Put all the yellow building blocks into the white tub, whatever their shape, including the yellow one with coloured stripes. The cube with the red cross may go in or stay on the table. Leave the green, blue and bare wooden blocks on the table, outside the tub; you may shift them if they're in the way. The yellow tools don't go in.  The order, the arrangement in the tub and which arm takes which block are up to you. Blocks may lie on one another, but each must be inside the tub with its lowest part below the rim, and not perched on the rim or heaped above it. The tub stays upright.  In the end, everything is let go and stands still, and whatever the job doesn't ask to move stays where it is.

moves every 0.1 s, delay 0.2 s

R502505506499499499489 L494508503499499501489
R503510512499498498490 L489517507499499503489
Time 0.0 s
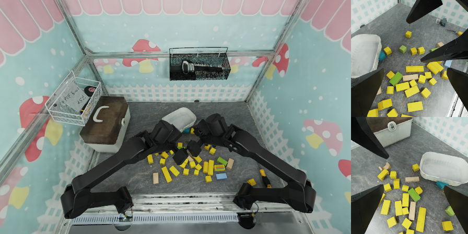C552 R519654340442566548564500577086 L507654332561565545559500420086

R507523526497495496489 L476534514496496506488
R510532535496492494490 L468547519494494509490
R513540544494489490486 L461555522491492512486
R513542546493487488491 L459558524489492514492
R515543549492485487486 L458561524487491514484
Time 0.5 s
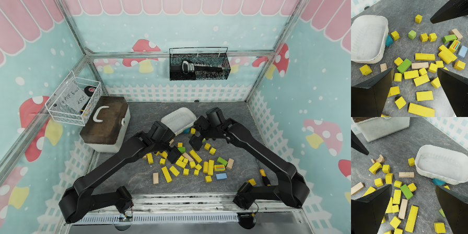C552 R522665352444572540558499582060 L497670338551574544565500424059

R515543548493485486492 L458561523487491514493
R514543548494485486500 L461558522489492511494
R514544548495486486500 L464556521491493509505
R513541544496489488500 L476542515495496506500
R513539539497491490500 L487529508497499503500
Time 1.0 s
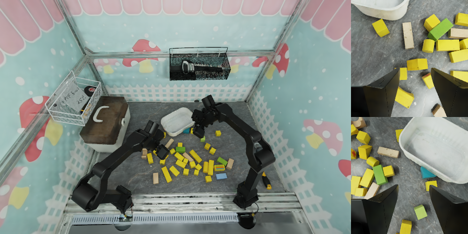C552 R529687376456588517535499594044 L476699348528590532576500435041

R508529526499495495500 L496513503
R504521515500498498500 L498504501
R501510506
R500503502
hold
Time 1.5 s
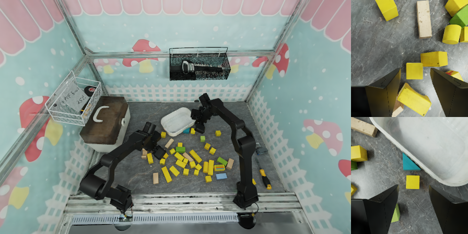C552 R534703389464593509524500597043 L471709351523593529577500436041

hold
L499507499
L499513499
L499521498
L500525499
L499521500499500500494
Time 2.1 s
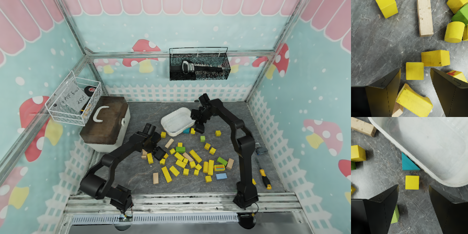C552 R534703390465593509524500597043 L471713351524593529577500436041

L500514501500500500494
L500507500500500500480
L500503500500500500483
L500492500500500500489
L500483499500500500492
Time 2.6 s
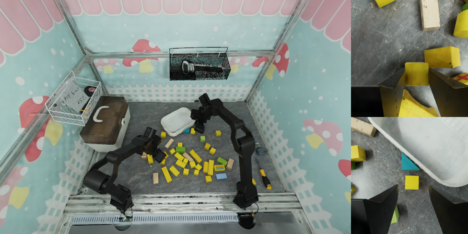C552 R534703390465593509524499597043 L471720351524593529577500436027

L505467515500502501492
L510456530499504502492
L516459550499508504490
L518470561498510505490
L520479565499511505490
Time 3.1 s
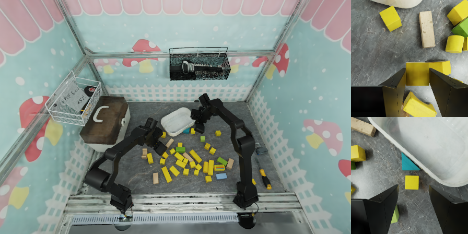C552 R534703390465593509524499597043 L473706359523594527575501433026

L519484564499510505490
L518491558501509504490
L516496554503508503490
L512501539502505502490
L507504526
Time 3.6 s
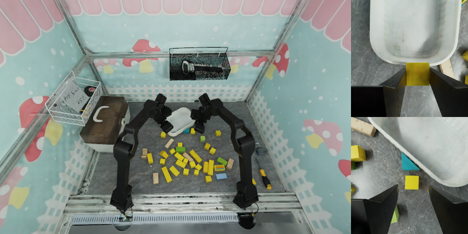C552 R534703390465593509524499597043 L483698390521595522562505421025

L503505511
L500502504
hold
hold
hold
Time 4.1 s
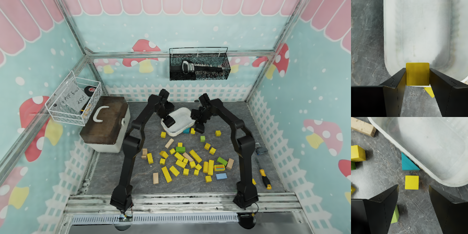C552 R534703390465593509524499597043 L485700399520596522559506419025

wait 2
R500511499 L501507505
R500522499499501500500 L502514509500501501490
R500533500 L502525508499501501490
R500539500 L501531505497501502490
R499532500499501500491 L501526501497500502508
R500521501500501500491 L499517500497500501500
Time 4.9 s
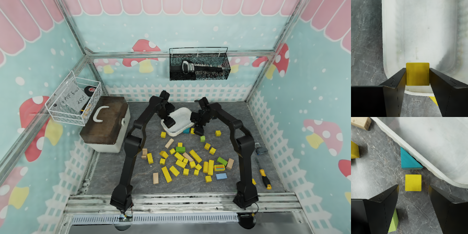C552 R534713389465593509525500597043 L486707402519596521558506419025

R500509500500500500482 L500508500499500500514
R500504500500500500483 L500503501500500500510
R500494500500500499490 L500493500500500500505
R500485500500500500492 L500484499
R500465500500500500492 L495477486500495500500
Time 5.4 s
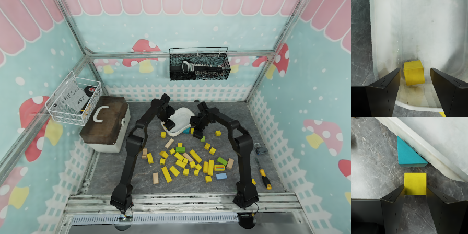C552 R534720389465593509526501597025 L485713402518597518558504419037

R500449500500500500492 L491475474500490499500
R497437507503508501490 L486482463500482497500
R496435513504517501490 L483491456500476497500
R488461533508527502490 L480500450501469497500
R483489548510533502490 L479503447502465496500
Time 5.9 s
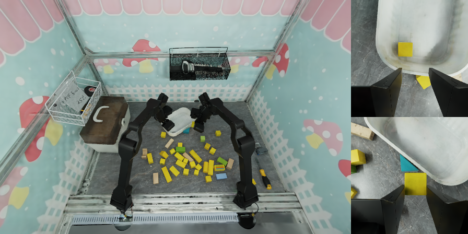C552 R533698391465593513533499595025 L481703390516596521571504430036

R483516550509533501490 L479505446503463496500
R485523545508530500490 L480506447503462497500
R490523531506521500490 L479507446502462498505
R493521519503513500490 L478506445503463498505
R498511508501506500490 L478508445503468498500
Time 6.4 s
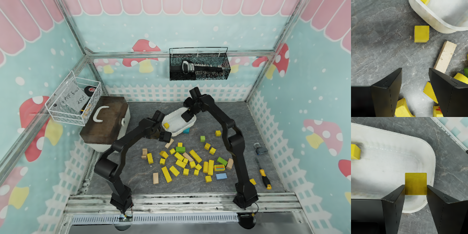C552 R525698412479589542574487565025 L472704363503594533599502485037

R499503502 L478510445503472499500
L485512461501483500500
L491512478500492500500
L496507492
L499502498
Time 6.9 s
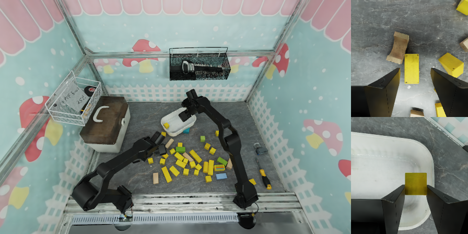C552 R524702416483588545580485559025 L462708340487593535595501531042

hold
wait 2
R499509502 L501507500
R498520504499502499490 L501515501
R498528504 L500523500
R499533502499502499490 L500525500
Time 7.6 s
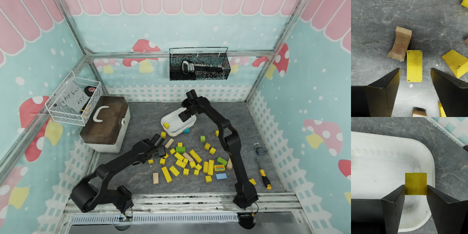C552 R524704416483588545580485558025 L462711338488593535595501531042

R500526501499501499509 L499521500500500500492
R499518501 L500515500500500500492
R499508501500500500514 L500508500500500500481
R500504500500500500510 L499504499500500500483
R501493499500500500505 L499493500500500500490
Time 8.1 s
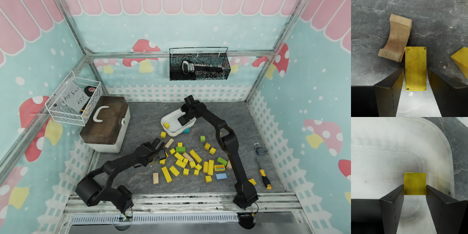C552 R523716417486589544581485557029 L462720339488593536595500531030

R500485500 L500484499500500500492
R506472490500499501500 L507470513500506501492
R512465479500498501500 L513460527500512501492
R521474463499495502500 L521463546500522502490
R526485453499492503500 L526473556500529504490
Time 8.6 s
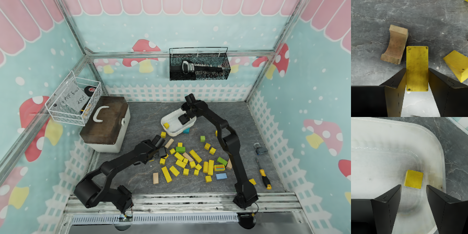C552 R525709414485589544581485557036 L464712342489593536596501527024

R531497446498491504500 L529482560500533505490
R532501442498490504500 L528487559500535505490
R533505440498489504505 L528489558501536504490
R533506440498488504505 L528489558502536504490
R533506440497489504505 L529490559503535504490
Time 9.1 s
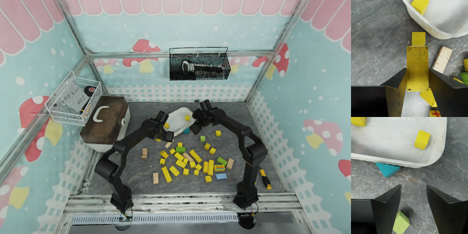C552 R540703389474589539573492568037 L476701370503593537596507474023

R533507440497489504500 L529492560504534504490
R531508444498491504500 L526498555504528504490
R529508448498493503500 L524504550504523503490
R519510465499496501500 L517510535502515502490
R510511481 L510513522501510501490
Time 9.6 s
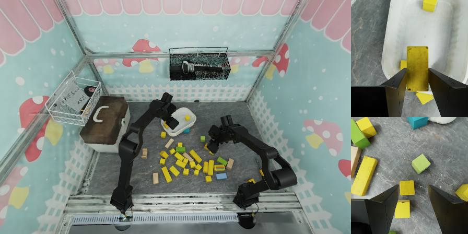C552 R557706360462588529560500580042 L490699400519592535567514427023

R504508493 L504509509500504500490
R501502498 L501503503
hold
hold
hold
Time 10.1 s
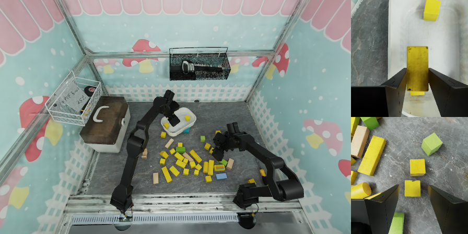C552 R561709352461588528558500581042 L493703407522592533558515420023

hold
R499507500 L501509501499500501490
R499514500499499501500 L501518503
R499522500 L502529503498500501490
R500525500 L501535502
R500521500500500500493 L500527501499500500509
R500515499500500500493 L500518501
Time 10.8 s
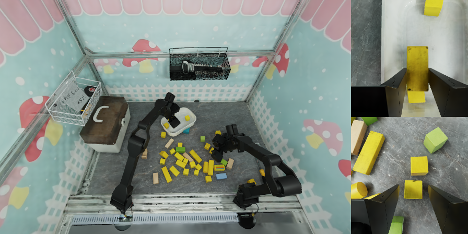C552 R560715352459587527557501582042 L494711408521592532558514420023

R500507499500500500478 L500508500500500500514
R500503499500500500484 L500503500500500500510
R501493500500500500490 L500494500500500500505
R501485500500500500492 L500485500
R492471513501502500492 L498472489499497500500
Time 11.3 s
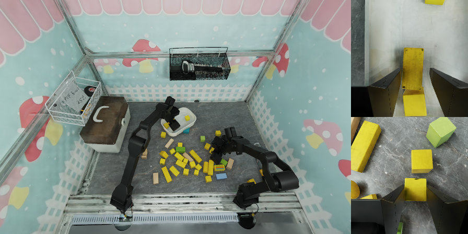C552 R560720352459587527557501582025 L494717408521593531558514419036

R484461526502503500492 L496464478498495501500
R474465544503506500490 L491471457496488500500
R468475555504507501490 L488482442495484500500
R464483561505509501490 L487495435494480499500
R464487563506509501490 L487502433493478500500
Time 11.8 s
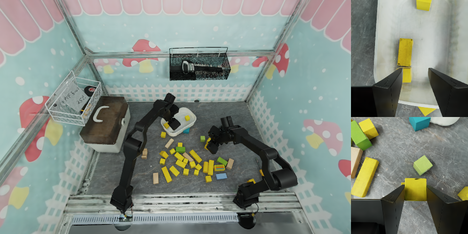C552 R552705365461586532561499579025 L492703396518594530566512426035

R464490563506510500490 L488506432493477499506
R464490563506510500490 L488507433493476499506
R464490563506510500490 L487508433494478498505
R464491563505510500490 L487507433494479498500
R467497558504508500490 L488508437495483498500
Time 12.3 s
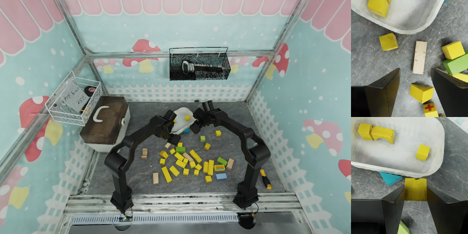C552 R534700397467582547573491568024 L486704362507597525590505456041

R470500552504507500490 L490509442496486498500
R480504536503504499490 L493512461497491499500
R488506522501503499490 L496512479499496500500
R495505510 L498508493
R499502503 L499502498
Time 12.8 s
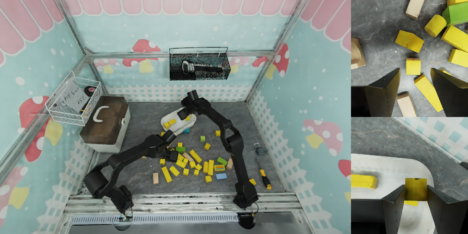C552 R519700421473579555580487558024 L482708335504598520598500479041

hold
hold
hold
hold
hold
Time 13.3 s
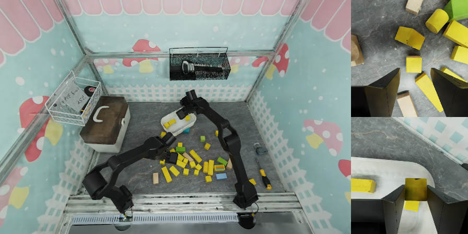C552 R518701422474579555580487558024 L482709334504598521598501478041

hold
R498509504 L500508501
R494517508 L499515501500502500500
R495527507 L499523501
R498534503500501499490 L500526500
R499527501500501500509 L500521500500500500493
R500519501 L500515500500500500493
R499508500500500500514 L500507500500500500479
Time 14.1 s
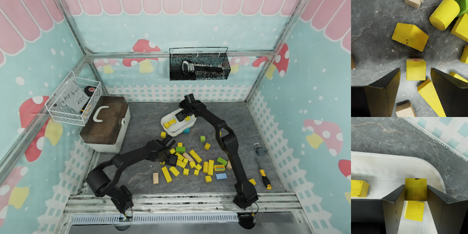C552 R517712425474579555581486557024 L481718335504598521597501477040

R500503500501500500510 L500504499499500500485
R500493500500500500505 L500494499500500500490
R500484500 L500486499500500500493
R514472490500503501500 L502472511500503500493
R529467479499505501500 L503463521500506500493
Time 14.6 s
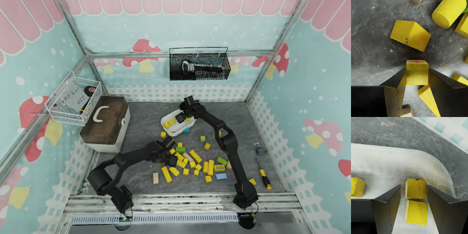C552 R517713425475579556581486557035 L481719335504598521597501477025

R548478469498510502500 L506465541501514500490
R558490463497514504500 L507472555501519501490
R562503460497516505500 L509480563501524501490
R562505460497517505500 L510484565501525500504
R562507459498517504505 L510489565501526500500
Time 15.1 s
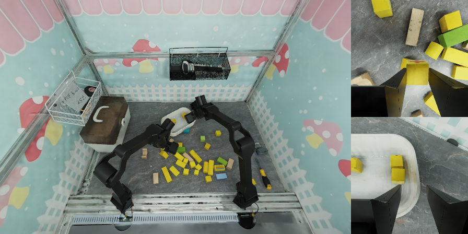C552 R537703412480580557589491544035 L484704353508598520591501458024

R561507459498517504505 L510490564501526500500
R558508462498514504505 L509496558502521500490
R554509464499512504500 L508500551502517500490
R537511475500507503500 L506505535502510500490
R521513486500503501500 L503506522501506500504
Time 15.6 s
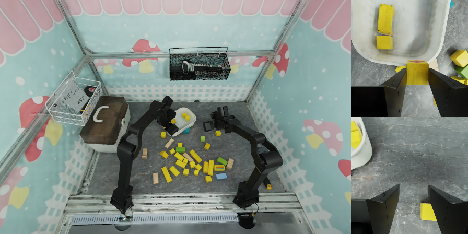C552 R568705392491581558599499517041 L488700384516597516566501425024

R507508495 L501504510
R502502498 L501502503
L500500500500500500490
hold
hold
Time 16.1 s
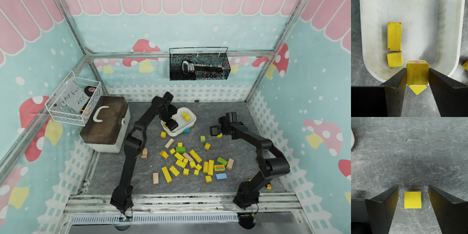C552 R576709387493581559599500512041 L489702392518597515560502420024

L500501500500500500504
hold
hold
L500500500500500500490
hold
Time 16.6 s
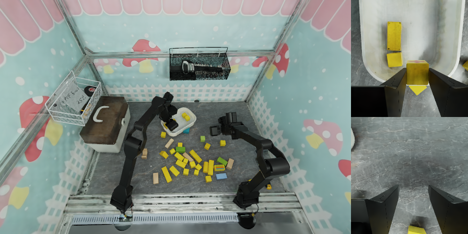C552 R576709387493581559599500512041 L489702392518597515560502420024

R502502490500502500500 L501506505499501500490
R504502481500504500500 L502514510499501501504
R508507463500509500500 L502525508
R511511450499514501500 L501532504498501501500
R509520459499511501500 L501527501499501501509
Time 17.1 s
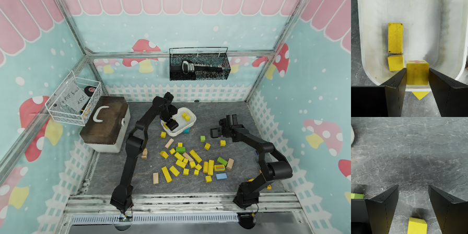C552 R577709381495581559600500509041 L490706394517597514559501419024

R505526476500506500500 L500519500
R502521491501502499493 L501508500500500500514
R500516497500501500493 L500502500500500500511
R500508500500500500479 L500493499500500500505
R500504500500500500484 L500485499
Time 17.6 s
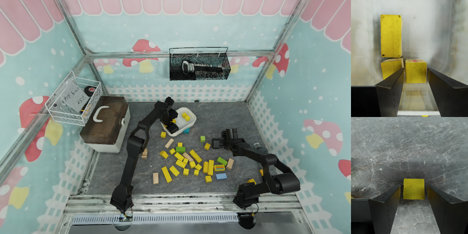C552 R580719367502581559600500496036 L490715395517598513559501419036

R500494500500500500489 L504473485500504499500
R500485500499500500492 L509466471501507498500
R489471509500497500492 L517476451502513496500
R478462517500495500492 L521488438503519494500
R461466530501491500490 L524499432503523493500
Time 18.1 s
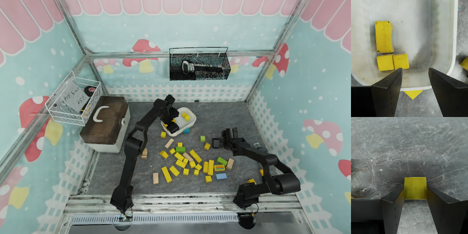C552 R580716368502581559600500496026 L492704387519597513553501415036

R451475539500488500490 L524503432503525492500
R445484544500485500490 L524505431502525491505
R445488545500483500490 L524506431502526491505
R444492544500482500490 L523505432501525491500
R444491544501482500490 L523505431500524491500
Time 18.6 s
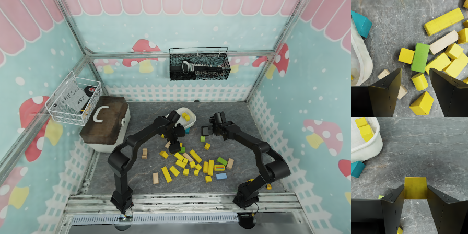C552 R558703385491581558599501515025 L505703354537593506516500401040

R447491541501483500490 L521507435499519493500
R451493539500484500490 L521507440499516494500
R464495528500489500490 L514510460500509497500
R476498518500493500490 L507512477500504498500
R489500508500497500490 L502508492
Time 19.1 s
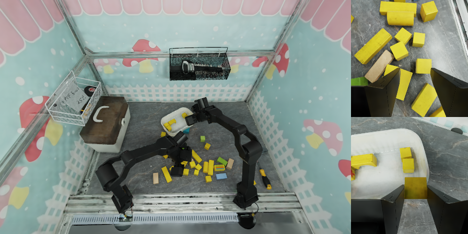C552 R531699405474580553590501543025 L516706323548587491481500402041

R497500503 L500503497
hold
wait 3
R494502505500499500490
R488504509500498499490
R478506518500495499490
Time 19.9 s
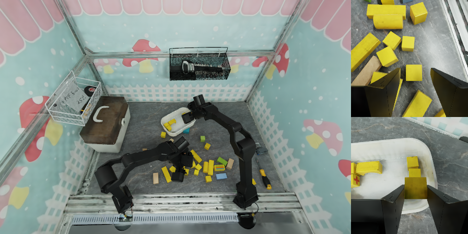C552 R527699409472580552588501547025 L517709319549587490479501402041

R469509525500493500490
R468517527500492500490 L500508501
R470525524500493500490 L500515501
R483528514500496500490 L500522501
R493525506 L500524501
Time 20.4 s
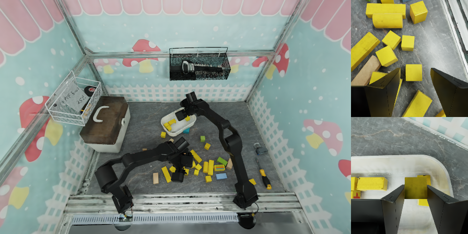C552 R514705419467581549583500555025 L517711319549587490479501402041

R499518502500500500508 L501520500500500501493
R500513501 L501514500500500501493
R500507501500500500514 L500507501500500500482
R500503500500500500510 L499504500500500500483
R501493500500500500505 L500492501500499500490
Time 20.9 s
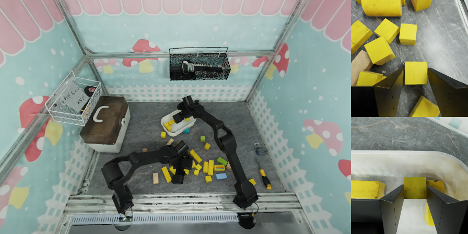C552 R511715421466581548582501558029 L517720319549587490479500402030

R501487500 L500485500500500500492
R507475490500498499500 L499470516501497500492
R514466480499497499500 L497461530501494500492
R525475463497494497500 L494465551502489499490
R534486451495492496500 L493474564503486499490
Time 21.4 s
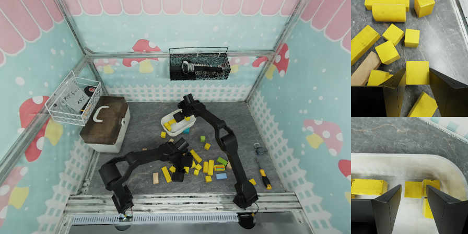C552 R513708419465581547581500559035 L517712323549587492482500402025

R538499445494490495500 L492483573504483500490
R538503444494489495500 L492487574504482500490
R538506444494488494506 L492490573503480500490
R538506444495487493506 L492490573503479500490
R538506444495488494500 L492490574504479500490
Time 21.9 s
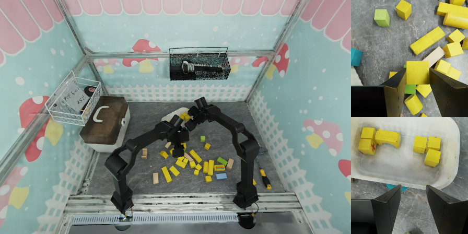C552 R530703394465587534571501571037 L513701356549587510509506401025

R538506445496489494500 L492489574505479499490
R535508449496491495500 L492490574506480499490
R532510453497492495500 L492491573506481498490
R521510469498496498500 L493499568505484499490
R513512482 L493505564504486499490
